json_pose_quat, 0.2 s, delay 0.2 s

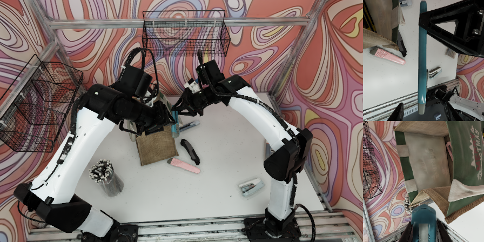R 365 42 300, 13 78 -61, -2 -61 -79, 27. L 264 76 344, 27 -55 -79, 5 -81 58, 47. Camera -110 46 827, 62 -3 -78, -5 -100 0
{"right": {"position": [0.365, 0.042, 0.300], "rotation": [0.439, -0.896, 0.035, -0.053], "gripper": 0.027}, "left": {"position": [0.264, 0.076, 0.344], "rotation": [0.300, 0.944, 0.065, 0.123], "gripper": 0.047}}

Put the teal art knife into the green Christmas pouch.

{"right": {"gripper": 0.016}, "left": {"position": [0.277, 0.048, 0.301], "rotation": [0.298, 0.945, 0.064, 0.121], "gripper": 0.048}}
